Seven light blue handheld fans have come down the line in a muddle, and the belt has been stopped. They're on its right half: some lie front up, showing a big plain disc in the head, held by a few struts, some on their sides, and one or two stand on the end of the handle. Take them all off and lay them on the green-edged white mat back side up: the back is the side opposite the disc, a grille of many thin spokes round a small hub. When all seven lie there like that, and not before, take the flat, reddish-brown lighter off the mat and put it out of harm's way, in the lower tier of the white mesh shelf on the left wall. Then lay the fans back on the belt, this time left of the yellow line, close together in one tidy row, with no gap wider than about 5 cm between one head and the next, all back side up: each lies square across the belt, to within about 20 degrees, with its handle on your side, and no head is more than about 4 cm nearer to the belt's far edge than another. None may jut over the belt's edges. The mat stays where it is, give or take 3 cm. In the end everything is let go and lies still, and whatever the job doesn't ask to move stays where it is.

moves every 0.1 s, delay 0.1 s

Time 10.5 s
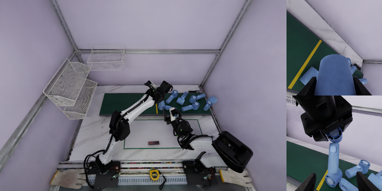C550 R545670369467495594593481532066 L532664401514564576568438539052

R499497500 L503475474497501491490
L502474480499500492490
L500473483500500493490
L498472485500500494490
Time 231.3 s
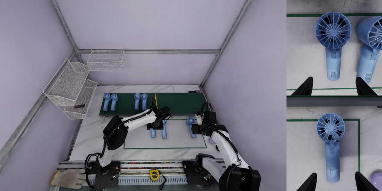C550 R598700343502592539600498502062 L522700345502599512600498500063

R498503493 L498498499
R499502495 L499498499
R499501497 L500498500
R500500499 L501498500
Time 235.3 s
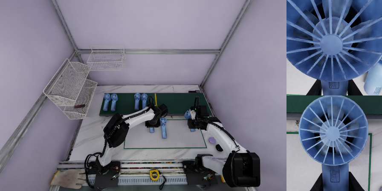C550 R588699353499593538600499505034 L516702351498599511600501504034

R481487515498509498490 L480463512501504497490
R478485520500509497490 L480463514502505497490
R470483527501508497490 L476459520502505496490
R478485522502507498490 L482460517503504495490
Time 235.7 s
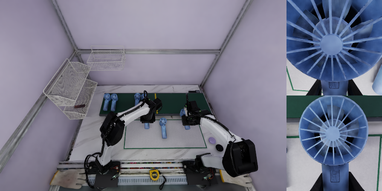C550 R579698357503595532600496501034 L507697357495600509600504504034

R479485522502507498490 L481462517504504494490
R478486522502508498490 L480464516503505495490
R471486527501507497490 L477464520503505495490
R477488521502506498490 L482466518504504495490
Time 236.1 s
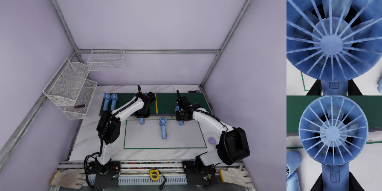C550 R570696364506595531600495497034 L498693364496600509600504505034

R478488520502506498490 L481469518504505495490
R478487520501506497490 L480472517503505495490
R471485526501505497490 L477471522503505495490
R477487520502504498490 L483473519504504495490
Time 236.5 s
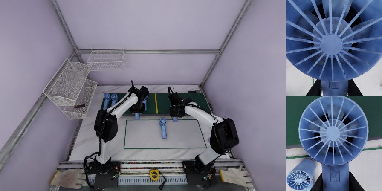C550 R560694371508595530600494494034 L489689371496600509600503505034

R480488518502504498490 L483478520504505496490
R480487518501504497490 L482485520502506497490
R472486525501503497490 L478486524502506497490
R478488519502502498490 L483487521502505497490
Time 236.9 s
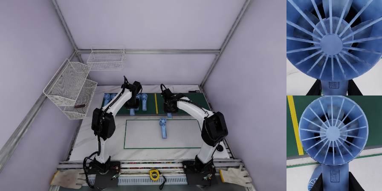C550 R551693378509595530599493492034 L480686378497599510600502505034

R480489516501501498490 L482489521502504497490
R482488517501501498490 L482490522502505497490
R475485524503500499490 L478491527503505496490
R480488517 L483491522503505497490
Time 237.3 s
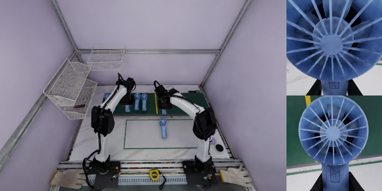C550 R541691385508595531600494492034 L471686385497599510600502505034

R481489515502498500490 L482491522503505497490
R481488517502497500490 L483491523503505497490
R477486522503497501490 L482492526503505497490
R480488516503497501490 L485492522503504497490
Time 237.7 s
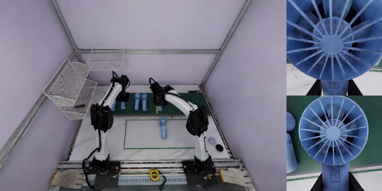C550 R533690392506594533600496494034 L461687392497600509600502505034

R482490511502496501490 L489494516503504497490
R484491509501496501490 L496494511503505497490
R484490511502496502490 L500493511504505496490
R486491510502496501490 L501493512504504496490
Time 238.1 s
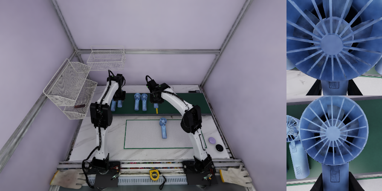C550 R526689397503593535600499496034 L455690397497600508600503505034

R489492506501496500490 L501492512505503496490
R491491504501496500490 L503490511505503497490
R493493503501496500490 L506488510505503497490
R494495503501496500490 L507487508505503497490
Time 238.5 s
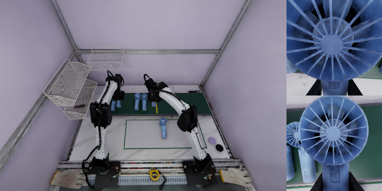C550 R523688400501593536600500497034 L453691398497600507600502505034

R493497504501496501490 L508487507505503497490
R492498505501497501490 L508487507505503497490
R493497505501497501490 L508487506505503497490
R494494504502497501490 L507488505504502497490
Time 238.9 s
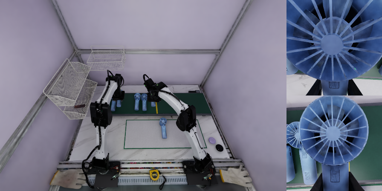C550 R521690401500593536600500498034 L453691399498600508600502504034

R496492502502497500490 L506490504503502498490
R497491501502497500490 L504492503503501498490
R497491501502497500490 L503495501
R498491501502497500490 L501498499
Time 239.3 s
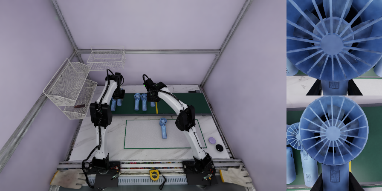C550 R521690401500593536600501499034 L454689400500599511600500502034

R498491501502497500490 L501498499
R499492501 L500498499
R499493501 L500498499
R500495500 L499498499
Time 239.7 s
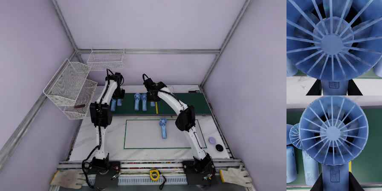C550 R520689401499593536600500501034 L454689400501599511600499502034

R500496500 L499497499
R500497500 L500497499
R500497500 L500497499
R500497500
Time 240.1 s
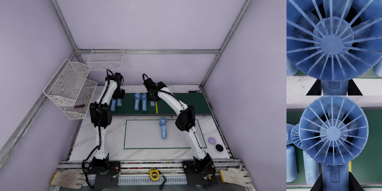C550 R520689401499593537600500502034 L454689400501599511600499502034

R500497500
R500497500
R500497500
R500497500
R501498501
R501498501
R501498500
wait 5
R500507501 L501509500
R499516502 L501518499
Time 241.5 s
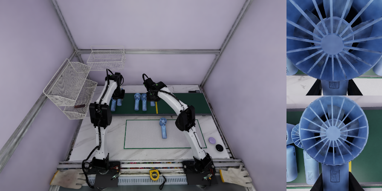C550 R520689401499593537600500502034 L454688400501599512600499502034

R499529503 L501530500
R497536506 L501535503
R496534508503501502490 L501532508504500500490
R495529511504501503490 L501528510505500500490
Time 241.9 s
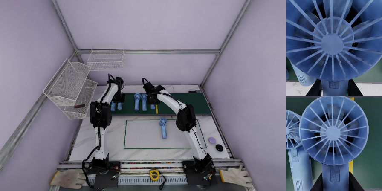C550 R521700399502594533600497502034 L454700397500600507600500502034

R494518512505501504490 L501518512506500500490
R495513510505500503490 L501512511505500500490
R496508508504500503490 L501506509504500500490
R497505506502500502490 L501504506
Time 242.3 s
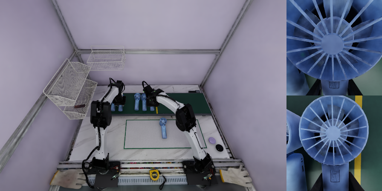C550 R520707401501594535600499502034 L454707399501600510600499502034

R498501505 L500503503
R498500504 L500502501
R498500503
R498500503
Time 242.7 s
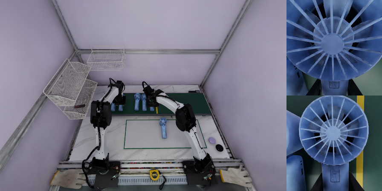C550 R520708401500593536600499502034 L454708400501599511600499502034

R499500503
R499501503
R499500502501500501517 L500501500500499501524
R499500500500500501517 L500500500500499501524
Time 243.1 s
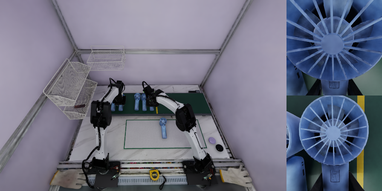C550 R520708402499593537600500502036 L454708400501599512600499502037

R499499499500500500513 L499499499500499501516
R501499496 L499498498
R502488493 L499487497
R503476492 L499475496
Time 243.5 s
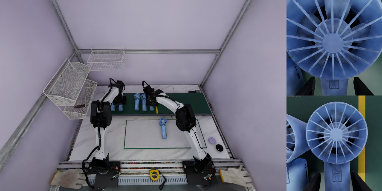C550 R519707403498592538600501502050 L454707400500599512600499502056

R506455489 L500455496
R508440485 L501438495
R526440485498500498500 L516438483501500500500
R544448485498501496500 L530448468
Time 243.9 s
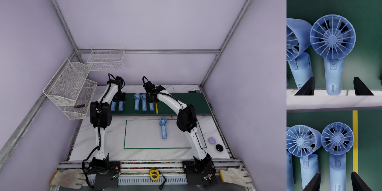C550 R518693403496591542600504502050 L455695402501599516600499502056

R555472487496500495500 L538471459498500501500
R560493495496500494500 L539488462
R557508498495499494500 L533502466498497501500
R536514499495498496500 L519506480499496501500
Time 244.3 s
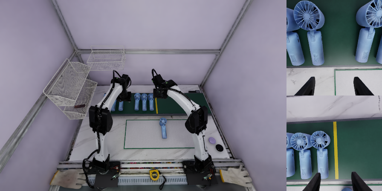C550 R534678402498589545600503499050 L469683391502598517600499498056

R530511501497497498500 L519507484501496501500
R532507503500496499500 L523506486503496500500
R539505503500496499500 L529506482503497500500
R533502505 L525504486503498500500
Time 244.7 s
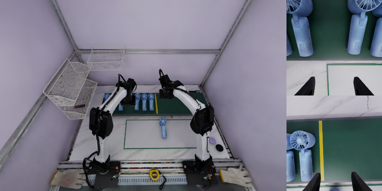C550 R545680403500590543600500499050 L476685384501599517600499500056

R532501507501497500500 L525504487503497500505
R532505505501497500500 L524506486504496501505
R538509503500497499500 L527508482503496501500
R531507503 L522506486503497501500
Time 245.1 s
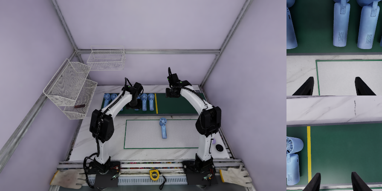C550 R557679405500589546600500499050 L486687378501598520600499500061

R531504505500497500500 L524505486503497500500
R531505504500496500500 L524506486504496500500
R537506504500496500500 L528507482504496501500
R531507502499497500500 L523505486503497501500
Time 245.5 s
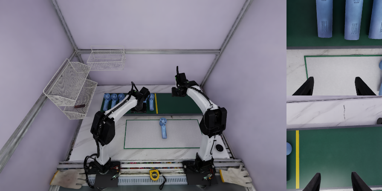C550 R569678408501587549600500499050 L495688372501597523600499499061

R531506503500496500500 L523505486503497501500
R530506503500496500500 L523507486503496501500
R536506504500496500500 L526509482503496502500
R529506503500497500500 L521509485502497502500
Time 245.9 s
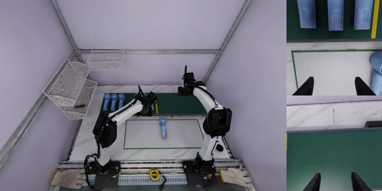C550 R581678410501586551600500498050 L505689366502596526600498499061

R525506502500496500500 L522511485502497502500
R519507501499495501500 L523513485502496503500
R520506502499495501500 L528516482502496503500
R515507501499497501500 L521516487501497504500
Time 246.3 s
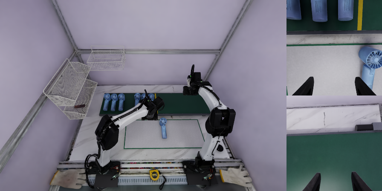C550 R590677412502585552600499499050 L514689359504595530600496499061

R508507500499497501500 L524516488501496503500
R499507500499497502500 L527514489503496503500
R496508499498497502500 L533513487504496502500
R497508498498497502500 L525513489503497503500
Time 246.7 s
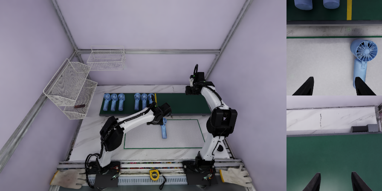C550 R594677412502584554600498499050 L523691353503595531600497499061

R497509498497498501500 L523514489502497503500
R498508498498498501500 L521513492503496503500
R499508498 L521513493503496504500
R500508498 L519514491502497505500
